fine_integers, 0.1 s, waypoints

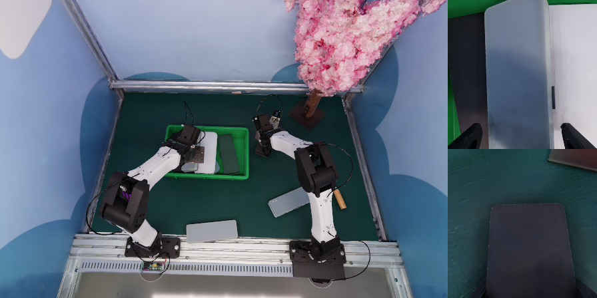R 507 -165 15, 59 -27 -76, -41 -91 1, 68. L 360 188 79, 43 0 -90, -2 -100 -1, 77. Camera -88 38 989, 46 1 -89, 3 -100 0
50673,-16471,1480,27551,-5853,10115,6813,36008,18810,7903,-30558,410,-6863,7736

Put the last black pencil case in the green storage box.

50295,-16351,6184,27717,-5842,9963,2756,32730,18003,12611,-30737,1803,-7010,7683
